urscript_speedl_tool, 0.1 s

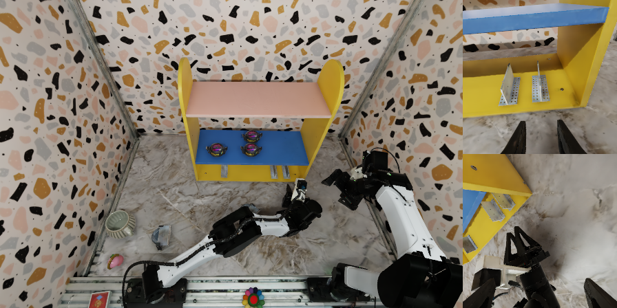R 378 692 404, -23 87 43, 68 46 -57, 88. L 273 818 494, 5 19 98, 100 5 -6, 30. Camera 880, 1 77 64, 100 -1 0

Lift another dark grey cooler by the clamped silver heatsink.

speedl(in_tool([0.000, 0.000, 0.000, 0.00, 0.00, 0.00]), a=5) # right
rq_move(18) # right
speedl(in_tool([-0.027, -0.083, -0.090, -0.39, -0.51, 0.31]), a=5) # left
rq_move(161) # left
